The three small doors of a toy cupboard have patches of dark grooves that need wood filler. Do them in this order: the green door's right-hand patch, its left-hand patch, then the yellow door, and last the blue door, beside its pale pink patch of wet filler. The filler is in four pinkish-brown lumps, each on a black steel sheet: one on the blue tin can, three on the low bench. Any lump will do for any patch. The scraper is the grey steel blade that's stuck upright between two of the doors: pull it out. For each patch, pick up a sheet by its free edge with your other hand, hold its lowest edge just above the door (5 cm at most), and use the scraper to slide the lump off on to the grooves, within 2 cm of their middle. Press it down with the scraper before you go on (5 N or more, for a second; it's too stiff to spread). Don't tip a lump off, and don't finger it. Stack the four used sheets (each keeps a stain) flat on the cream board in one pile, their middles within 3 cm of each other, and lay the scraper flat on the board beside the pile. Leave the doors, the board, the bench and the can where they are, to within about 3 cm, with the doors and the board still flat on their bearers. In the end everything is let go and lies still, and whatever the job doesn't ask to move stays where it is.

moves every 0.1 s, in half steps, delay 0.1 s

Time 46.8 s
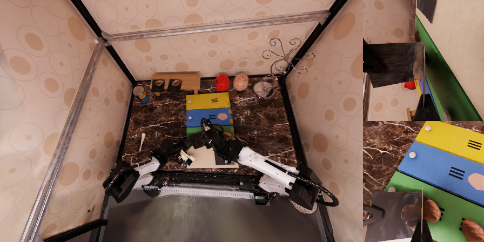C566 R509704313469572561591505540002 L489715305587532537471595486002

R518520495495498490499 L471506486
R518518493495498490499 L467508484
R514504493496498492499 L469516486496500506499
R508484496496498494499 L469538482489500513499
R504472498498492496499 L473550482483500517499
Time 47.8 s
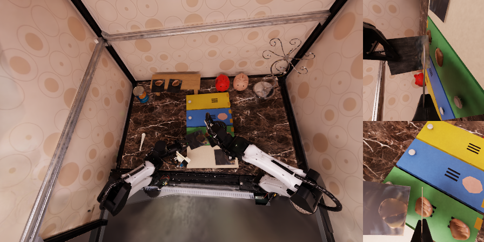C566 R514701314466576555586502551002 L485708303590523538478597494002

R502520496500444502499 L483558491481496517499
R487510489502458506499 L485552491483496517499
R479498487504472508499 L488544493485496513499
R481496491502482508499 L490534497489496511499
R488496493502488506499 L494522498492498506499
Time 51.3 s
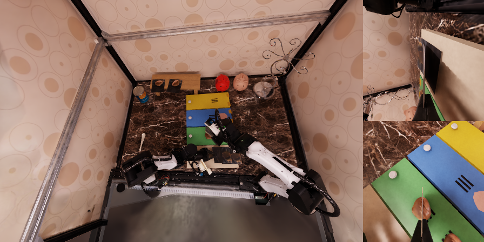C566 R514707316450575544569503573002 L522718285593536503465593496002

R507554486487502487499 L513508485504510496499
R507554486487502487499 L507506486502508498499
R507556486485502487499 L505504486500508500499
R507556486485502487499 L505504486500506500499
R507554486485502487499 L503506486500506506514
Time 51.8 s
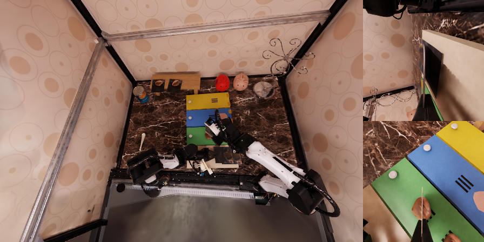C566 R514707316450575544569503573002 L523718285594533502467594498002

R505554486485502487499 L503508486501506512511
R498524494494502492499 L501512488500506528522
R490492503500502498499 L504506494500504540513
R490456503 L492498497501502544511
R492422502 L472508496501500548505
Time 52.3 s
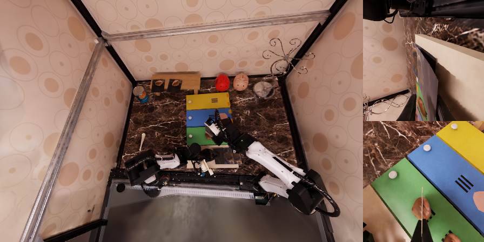C566 R514706316450575544569503573002 L525718284590544499456590499027

R492404502 L439526494498500540500
R498412498 L423530491498500530500
R522454525494502494499 L418490497500492506500
R540486556492500493499 L418452507501482486500
R556504601490496493499 L415444557507466478500
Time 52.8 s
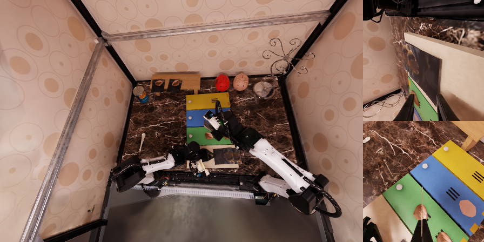C566 R514688320449572547569502572002 L515718283584555502446584498030

R562512628492490493499 L415456608510452475500
R556504635494484496499 L411478646511442481508
R550496633496478498499 L409486652513442481508
R544492628496476500499 L413476652517442479509
R542496622496476500499 L413472654519442477505
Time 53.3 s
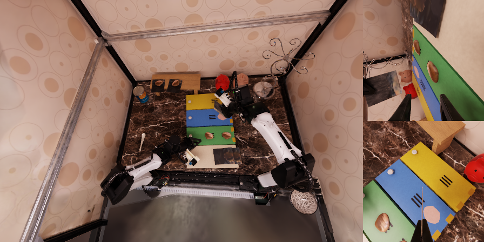C566 R530687350452574547572502570002 L495711307584542535460591488039

R532506592494478500499 L413472656521442477507
R522512563490480501499 L412468658523440477500
R505518522488482501499 L410460660525440476506
R492516498488486501499 L410448666529438476500
R487520485488490501499 L409434674532436474506
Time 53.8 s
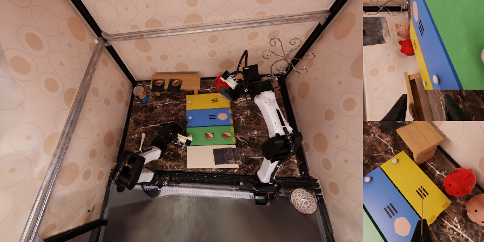C566 R538685369449574544566500575002 L474713341564530571476595481050

R487518487490492501499 L407434674532436474505
R488516493492494502499 L404440666530436474506
R488514495492494502499 L402446660529436476500
R490514497494496502499 L418454627525446480500
R494512498 L430460599519456483500
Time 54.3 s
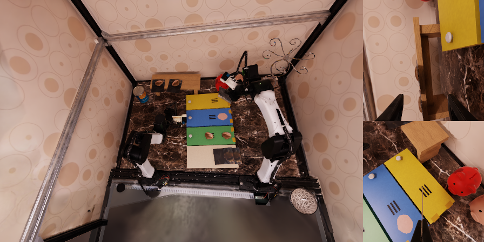C566 R537686368448575541564503576002 L458707373535512593493599490058

R498508498 L453470555513470487500
R498504498 L472478530507482492500
L483486513506488494500
L489490509504492496500
L491490509504494496500
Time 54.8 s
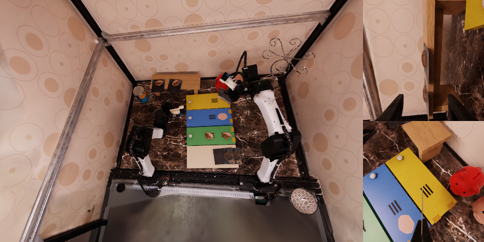C566 R537687368447575540564504577002 L453705378526507596497600494058

L491492509504494498500
L493492508502496498500
L494494506
L496496504
hold
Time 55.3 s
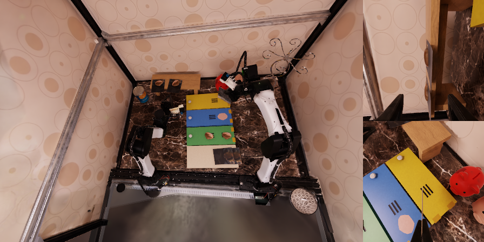C566 R537687368447575540564504577002 L452704379524505597499600495058

hold
hold
hold
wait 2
L509526513504498500500
L518552527508496500500
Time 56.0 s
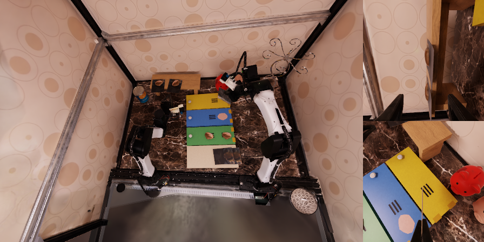C566 R537688368447575540564504577002 L452704380523504597499600496058

L519548543508496500500
L519522549506496500500
L519478555510498497500
L522468559510500497500
L519494549
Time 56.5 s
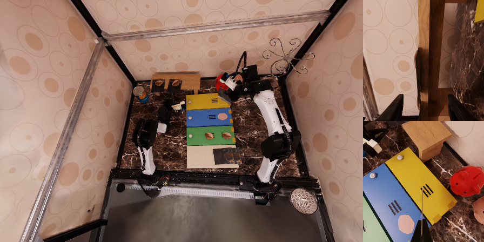C566 R537687368447575540564504577002 L454707392520498598501600502058

L516522539492502502500
L513528519488502503500
L510522505490502503500
L510518495492502502460
L508514496494502502460
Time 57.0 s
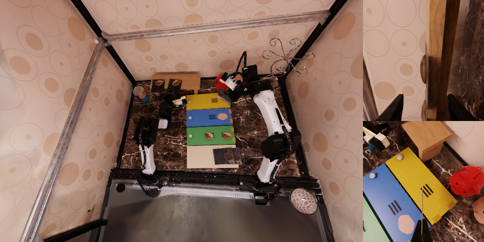C566 R537687368447575540564504577002 L455708397520500598500600500039

L508510496496502502469
L508510496496502502488
L510508495496502502495
L508508496
L506506496
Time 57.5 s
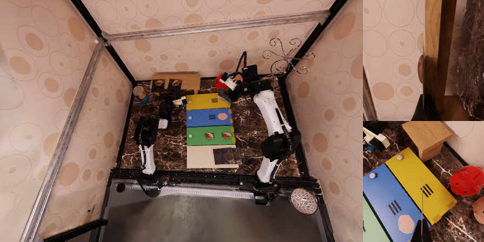C566 R537687368447575540564504577002 L455709397520501598500600499004

L506504496
L506504496
L506504496498502500496
L504504496
L502506496
L502508496
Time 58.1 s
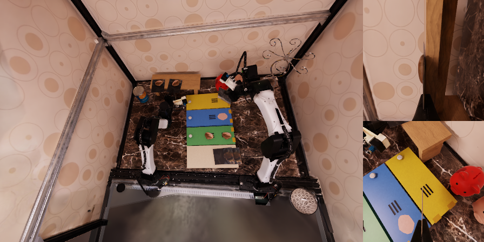C566 R537687368447575540564504577002 L455708397520500598500600500002

L502506496
L501486490
L501466486
L512446461494506502499
L520428441494510504499
L546428403492520504499
L567430380492530506499
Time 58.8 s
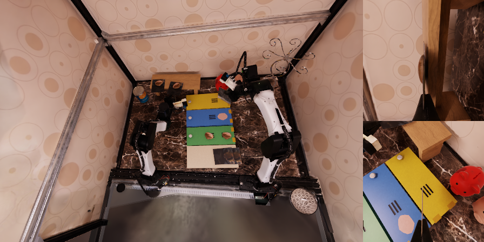C566 R537687368447575540564504577002 L457705388523509597498600491002

L592448374492536506499
L607464381490538507499
L625494408488538507499
L632518428484536507499
L637536455484532507499
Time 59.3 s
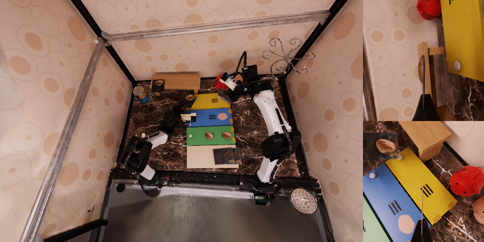C566 R537687368447575540564504577002 L479702363546523586488597480002

L641540473486530505499
R481498491 L622538500492522502499
R459496483 L599532512496516498499
R424496469 L562522526502506494499
R395488458 L538512534507502490499
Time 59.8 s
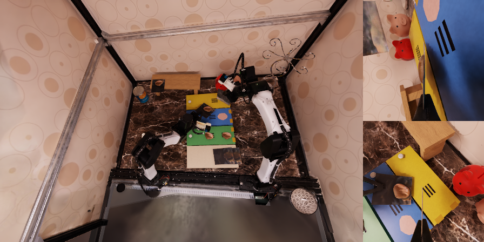C566 R532691366448577537563505577002 L505718354560539570474592471002

R400492466506502502499 L520500533507498490499
R415492479510506503499 L510498525505498492499
R442496498510510503499 L505494520504498494499
R454500505510510505499 L503494520504498496499
R475486510510508505499 L503494520504498496499
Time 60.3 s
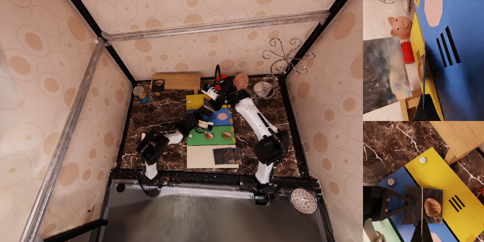C566 R514697359448578534561506579002 L507718356561536571477593472002

R489480513510508505499 L503494520504498496499
R495474508508506503499 L505494516
R496476506508504503499 L503494510
R496478502506502502499 L500494508
R496478500506502504499 L498494506
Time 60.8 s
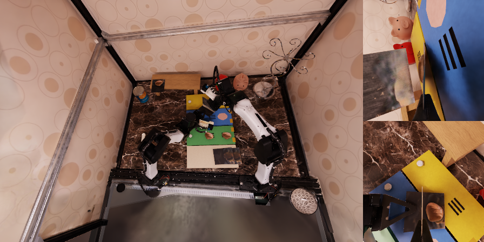C566 R513698360449577538564505577002 L508719357561535571477594473002

R496478500 L498492506
R498480500 L498494504
R500480500 L498494504
R500486498 L498494504
R500494498 L498494504
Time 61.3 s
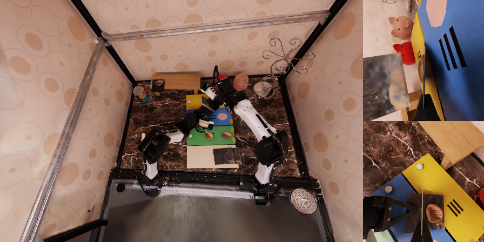C566 R512696361448575540564504577002 L508719358561535571478594473002

L498494504
R500504500 L500494502
R502504500 L502494500
R500504500 L502494500
L502494500
R500504500 L502494500
L502494500
L502494500
L502494500
L502494500
R502498502 L503488516
R502494506502500504499 L504480530
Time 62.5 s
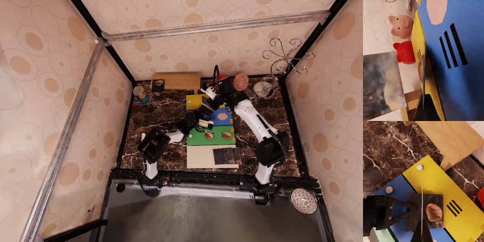C566 R512695361448575541564503577002 L508718358561535571478594473002

R502518506 L502484528
R502542506 L497502514
R502552502 L496524498492502504499
R504550500496498500499 L500514496
R502530500 L504494498
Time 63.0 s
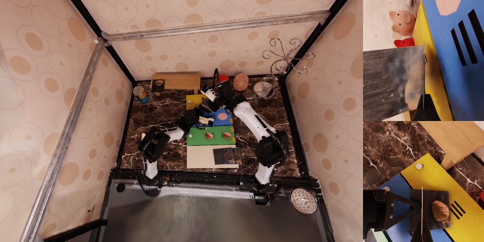C566 R512701361447574542564503577002 L508718362559537572477593471002

R502520498 L504484500504504496499
R508524505 L504486500504504496499
R515530513 L504486500504504496499
R523536521 L504486500504502496499
R530542530494498498499 L504486500
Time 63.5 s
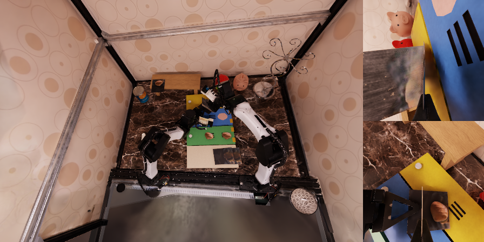C566 R513701362447573542564503576002 L508718362561536571478593472002

R532548538494498498499 L500490500
R531548540492496498499 L500492500
R528546538494496498499 L500492500
R530544536494494498499 L500492500
R532540536494496498499 L500494500
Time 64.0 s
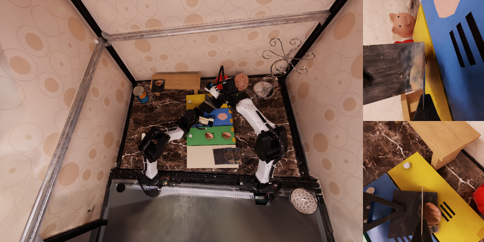C566 R518704369446573543565503576002 L508717362561535571478594473002

R535534540496496498499 L500494500
R530532534494496498499
R528530526494496498499
R521530517494496498499
R517530511494496496499 L498504498
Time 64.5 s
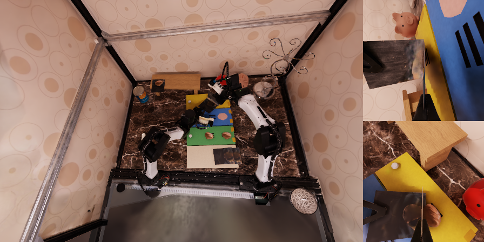C566 R522704375446572544565503576002 L508716362561533572480594474002

R510526507494496496499 L491504491
R510524505494496496499 L485504483
R510522503494498498499 L478506473
R508520502494498498499 L476510471
R506506502494498498499 L478514475
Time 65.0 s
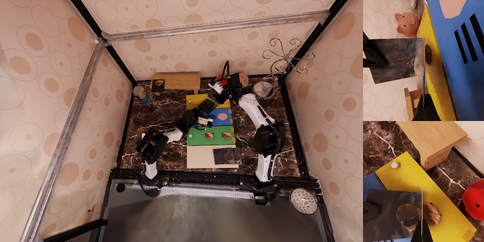C566 R523704375446572543564503577002 L506713359562531572481595475002

R506490502 L481522477494500506499
R504480504 L485526483494500506499
R504480504 L487526485493500508499
R513502509494498498499 L489528489493500508499
R519520519494498498499 L491532491493500508499
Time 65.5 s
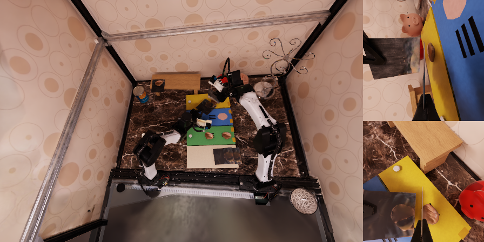C566 R523699376446572543564502577002 L505711357562529573482596477002

R524540527494498498499 L491536491491500509499
R528552532492498498499 L491540491491500509499
R519546523492498498499 L491540491491500509499
R511530513496496500499 L494536492493500508499
R502516504498494502499 L496530494493500508499
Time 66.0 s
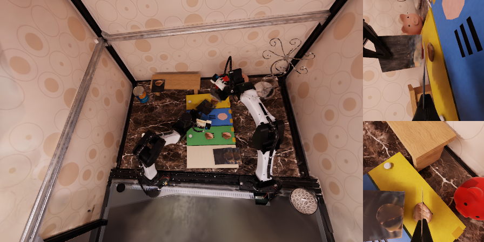C566 R527703380448574542565503576002 L504712357562530573481595476002

R500510504 L496526496494500506499
R500510504 L496522498496500506499
R502510504 L498516500
R502510504 L498514500
R502510504 L500512500
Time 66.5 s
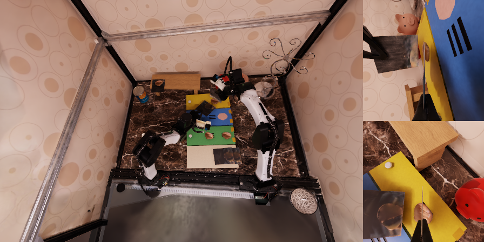C566 R526703380446573542564503577002 L504714356561533572479594474002

R502508502 L500510500
L500506502
hold
hold
hold
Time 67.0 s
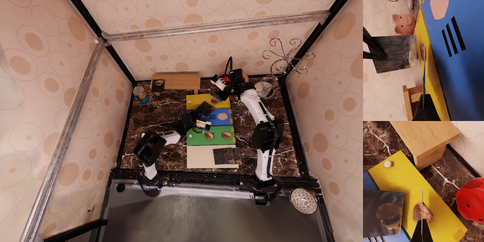C566 R526704380445573541563504577002 L504716356561534571478594473002

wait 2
R500516500 L499478490500502498499
R500532500 L499460478500506498499
R502548496494502498499 L514460431500522498499
R503558492490502497499 L529456388502538496499
R503564488486502497499 L549464349504554496499
R505582484482502495499 L562474330502564496499
R503580484482502495499 L561476326504568496499
